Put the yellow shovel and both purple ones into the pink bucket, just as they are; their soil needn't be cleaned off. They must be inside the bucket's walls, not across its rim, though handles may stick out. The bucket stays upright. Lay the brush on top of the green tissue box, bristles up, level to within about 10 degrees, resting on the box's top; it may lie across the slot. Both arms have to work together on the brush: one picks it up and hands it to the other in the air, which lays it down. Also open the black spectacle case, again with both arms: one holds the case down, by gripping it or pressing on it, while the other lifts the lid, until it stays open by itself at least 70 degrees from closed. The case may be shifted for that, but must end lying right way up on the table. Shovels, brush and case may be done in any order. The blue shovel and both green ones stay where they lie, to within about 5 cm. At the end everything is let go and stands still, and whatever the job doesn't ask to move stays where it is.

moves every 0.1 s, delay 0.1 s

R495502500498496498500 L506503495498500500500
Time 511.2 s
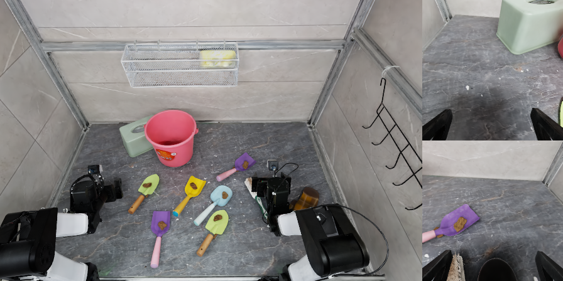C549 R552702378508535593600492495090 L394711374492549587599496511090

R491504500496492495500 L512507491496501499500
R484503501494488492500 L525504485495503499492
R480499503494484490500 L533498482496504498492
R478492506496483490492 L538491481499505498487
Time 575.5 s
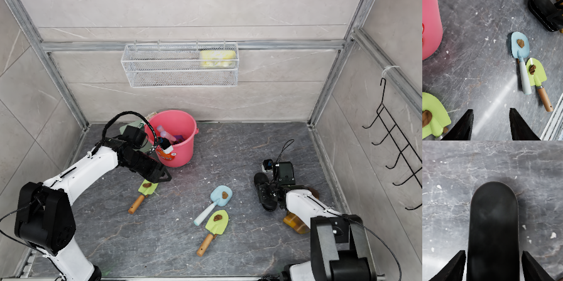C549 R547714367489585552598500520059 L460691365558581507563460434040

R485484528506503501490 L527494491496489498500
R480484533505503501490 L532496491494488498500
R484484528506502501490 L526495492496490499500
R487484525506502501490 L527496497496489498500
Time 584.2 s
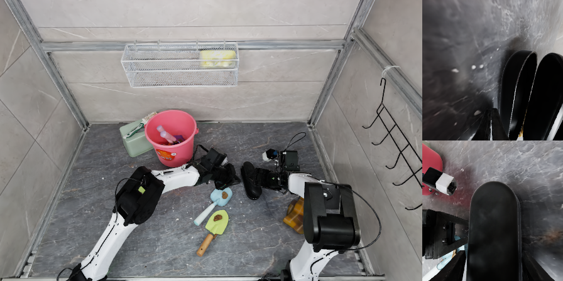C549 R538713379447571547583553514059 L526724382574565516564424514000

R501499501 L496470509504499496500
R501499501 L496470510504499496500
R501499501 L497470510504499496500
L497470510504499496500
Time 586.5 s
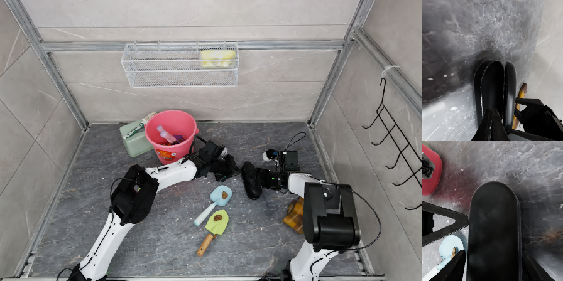C549 R539713379447571547584553513059 L528712387578560521559420509000

L511520499497499502500
L506525497496498503500
L501526498496498504500
L500520499497498503500
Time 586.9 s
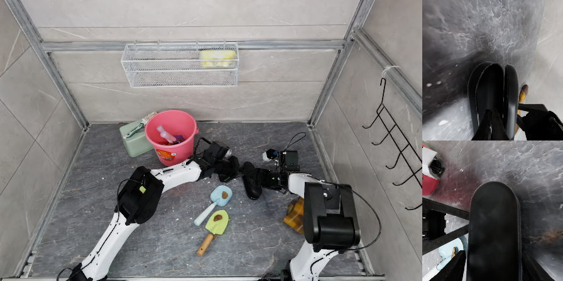C549 R539713379447571547584553513059 L531718386577561519560421510000

L500513501498498502500
L499509500499498502500
R499498500501500501490 L499509500499498502500
R498496500500499504490 L499509500499498502500
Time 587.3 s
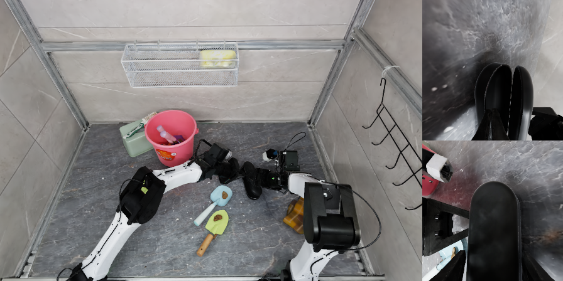C549 R539713379448571547584553513059 L531719387577561519560421510000

R497495500500499507490 L499509500499498502500
R497494500500498512490 L499509500499498502500
R496492500499498516490 L499510500498498502500
R496492500498497521490 L498509499498498502500
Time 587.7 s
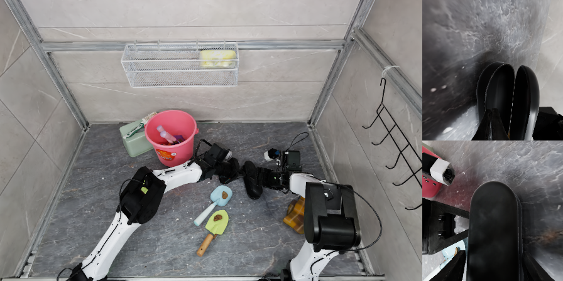C549 R540711379444567548580558513059 L531719387577560519560420510000

R497494500497497524490 L498509499498498502500
R499497501497497526490 L497508499498498502500
R499497501497497527490 L497508499498499502500
R499496501497496528490 L497508498
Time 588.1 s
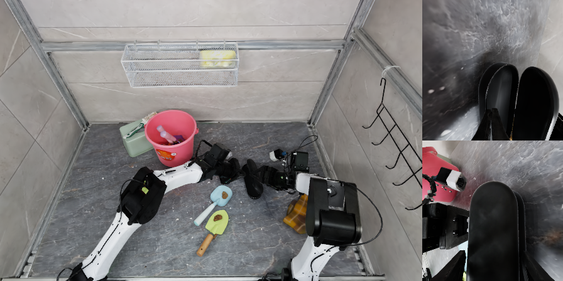C549 R541710380431555547566574510059 L532719387577560520559420510000

R499495502497496528490 L496508498498500502500
R500495502497496529490 L496508498498500502500
R501496502498497528490 L496508498498500502500
R501499501497497527490 L497508497498500502500
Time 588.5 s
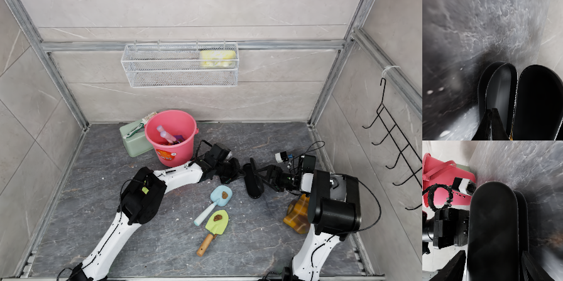C549 R543709380419538545545589506059 L532719387577560520559420510000

R502501501497497525490 L497508497498500502500
R501504499497497521490 L497508496498500503500
R501506497497498518490 L496509496497500503500
R500508496497498513490 L495505496497500503500
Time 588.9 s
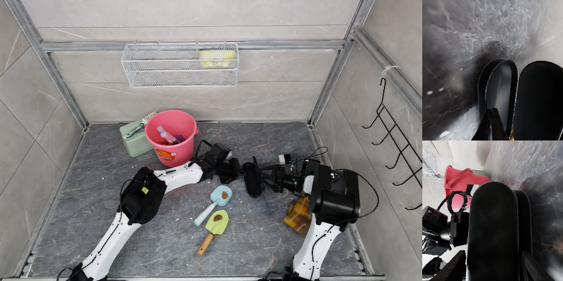C549 R545708382413521544525597504059 L532719387577560520559420510000

R499510495496499509490 L494502496497500504500
R499511495496499506490 L494493495497500503500
R499512495496500504490 L493485494497501503500
R499513495496500503490 L488475492498501502500
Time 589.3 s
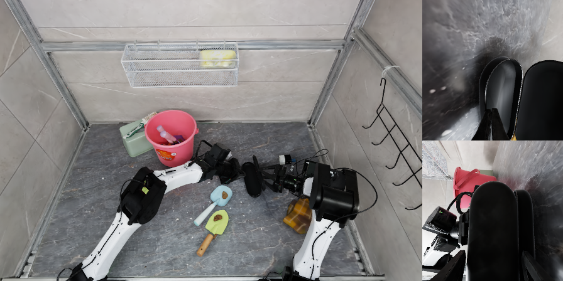C549 R544707382411515543518598504059 L532719387577561520560421511000

R499514495497500502490 L484466490
R499514494497500501490 L475459488
R499513494496500501490 L472450492503501498500
R497509493496499501514 L479434500508501493500
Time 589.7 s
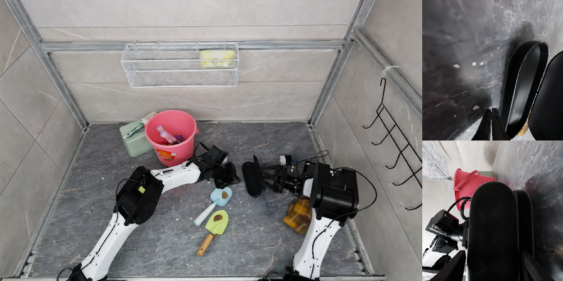C549 R546709382411515544518598503059 L523723380569571512568430520000

R496505494497499502500 L492430508512501489500
R496503494497499502500 L499429510513501488500
R497501496498499502500 L503435508513502488500
R499497499 L503438508512502488500
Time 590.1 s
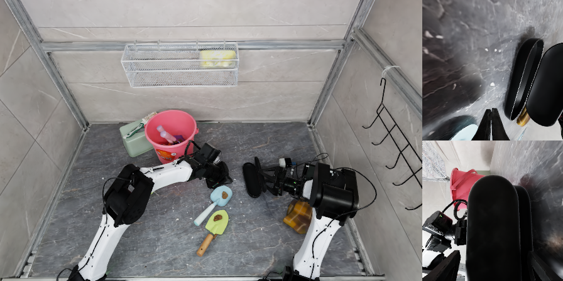C549 R545711381411515544518598501071 L517718378568572513569431521000

R499496499499499501506 L506439511512502488500
R499496499499499501506 L508440512512502487500
R501496499 L509442512512502488500
R503497498 L510443511512502488500
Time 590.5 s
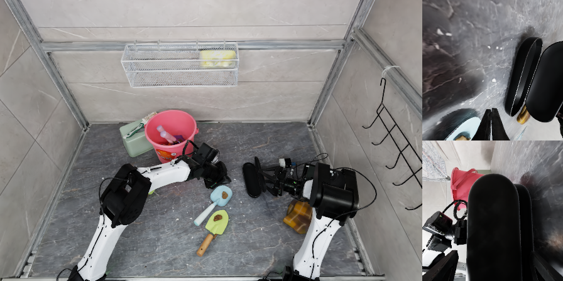C549 R545710380411515543517599501076 L516718378568572513569431521000

R507496499 L510443511512502488500
R510496499500499500500 L510443511512502488500
R516495500499499500500 L510446511512502488500
R519493501498499501500 L508456510510501490500
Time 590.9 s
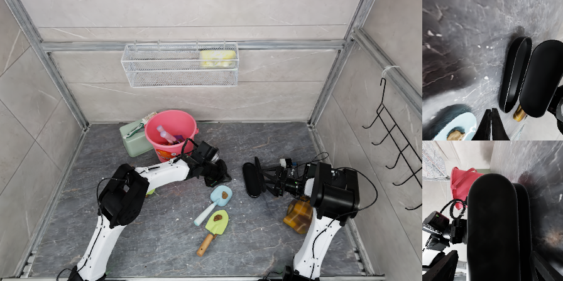C549 R548710381411516543518598500077 L517710380572568516565426517000

R516486500 L506473506507501494500
R510482496498499503500 L503491503503501497500
R505479494498499503500 L501503500
R503478496499499503500 L500506499
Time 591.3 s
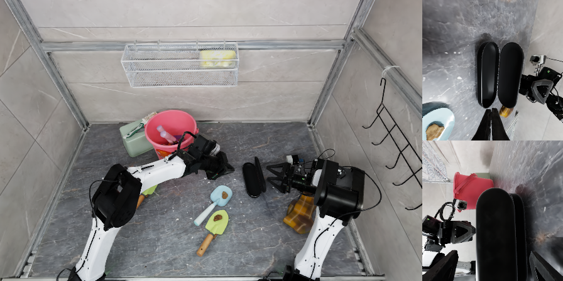C549 R553708382411517542518598498077 L519702381577561519560421511000

R504475500 L500507500
R505474502503499502500 L499507500
R504475501504499501500 L499507499
R503476501504500501500 L499507500
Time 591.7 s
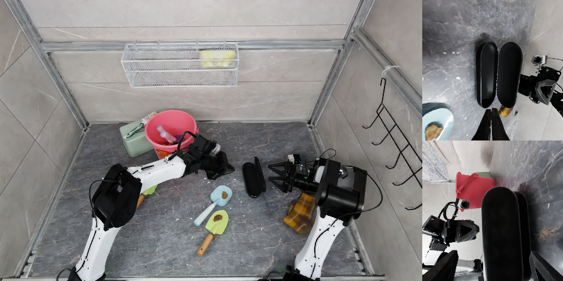C549 R554705382411517542519598498077 L519702381577561519560421511000

R502480500503500502500 L499506500
R503478501504500501500 L500505500
R504475502504500501500 L500505500
R504475503505500501500 L500505500
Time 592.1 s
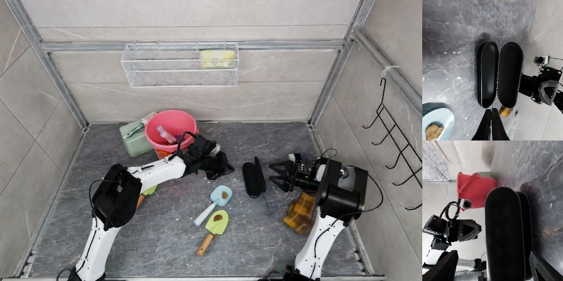C549 R554704382411518541518598498077 L519702381577561519560421511000

R503477502505500501500 L500505500
R501480501504500501500 L500505500
R501480501504500501500 L500504500
R501480502504500501500 L500503500
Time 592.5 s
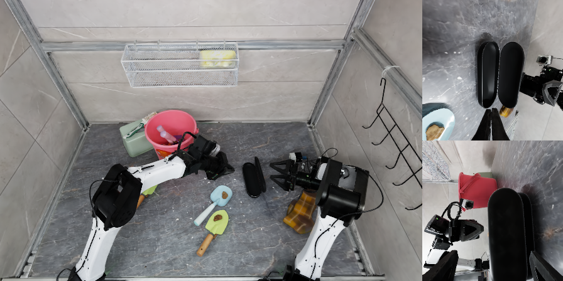C549 R555703382411517542518598498077 L518703381576562519561421511000

R501480502504500501500
R502482502504500501500
R502488502503500501500
R501495500
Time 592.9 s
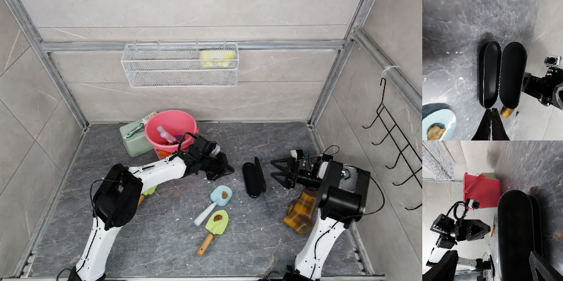C549 R555698383411515542518598502077 L518703381576562519561421511000

hold
R499502499
R499502500
R500502500
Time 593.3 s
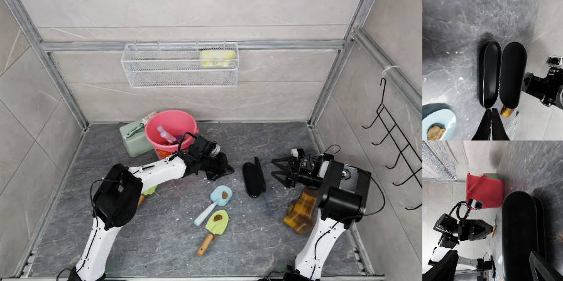C549 R555698383411515542517599502077 L518703381576562519561421511000

R500502500
R500502500
R499502500
R500502500
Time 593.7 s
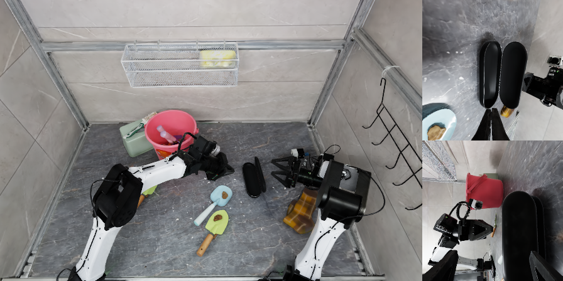C549 R555698383411515542517599502077 L518703381576562519561422512000

R500502500
R499502499
R500502499
R500502500
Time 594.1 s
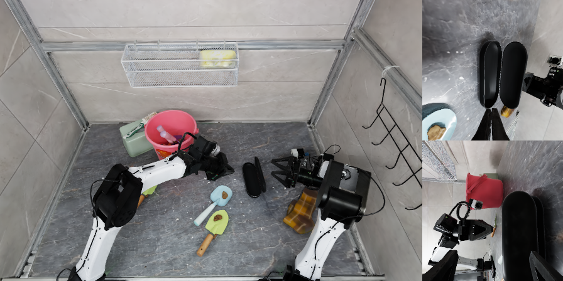C549 R555698383411515542517599502077 L518703381576562519561422512000

R499502499
hold
R500502500
R500502499
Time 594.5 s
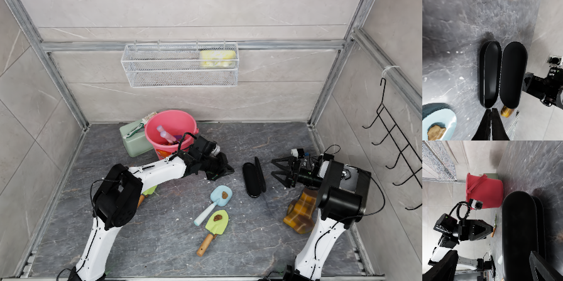C549 R555698383411515542517599502077 L518703381576562519561422512000

R500502499
done
